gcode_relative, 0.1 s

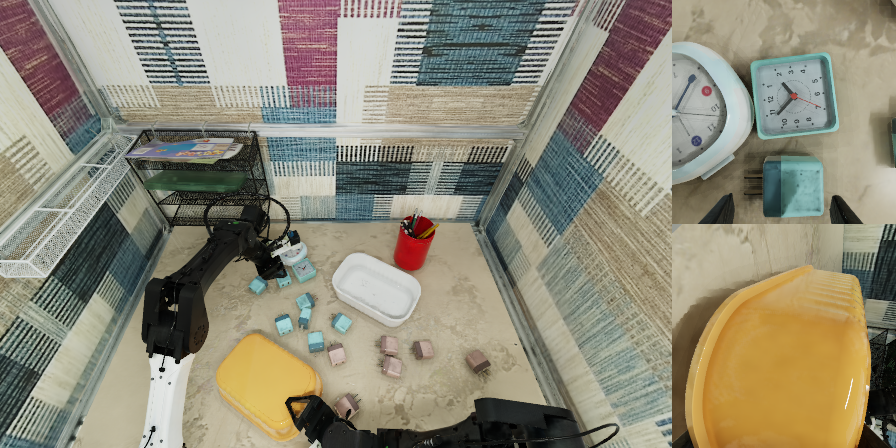R 123 52 70, 51 74 -44, 24 37 90, 76. L 509 133 66, 20 -41 -89, -91 -41 -2, 57. Camera -44 -18 840, 69 -2 -73, -2 -100 1

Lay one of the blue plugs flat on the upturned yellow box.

T1 G91 G1 X0.0 Y0.0 Z0.0 A0.0 B0.0 C0.0 S35.7
T2 G91 G1 X0.1 Y-0.1 Z-0.8 A0.0 B0.0 C0.0 S58.0
